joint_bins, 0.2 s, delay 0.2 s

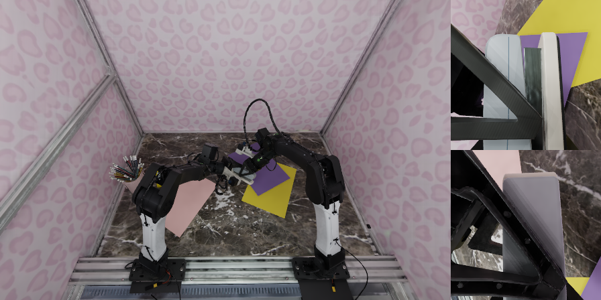R joints 22 124 103 -61 -40 -18, 370 -33 109, -16 64 -75, 63 -52 -57, 36. L joints -26 113 67 5 45 100, 386 -11 104, 17 -87 -46, -45 34 -82, 52. Camera -114 64 847, 65 -2 -76, -1 -100 1

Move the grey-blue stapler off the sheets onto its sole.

127 128 128 128 130 128 0 128 128 127 129 128 127 246
